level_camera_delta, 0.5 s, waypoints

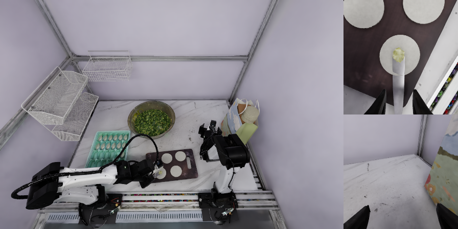R 263 793 546, 32 19 93, 95 -2 -32, 93. L -112 829 239, 35 91 21, 51 0 -86, 32. Camera 876, 0 77 64, 100 0 0

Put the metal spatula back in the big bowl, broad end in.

R500500500500500500500 L502525503501500499501
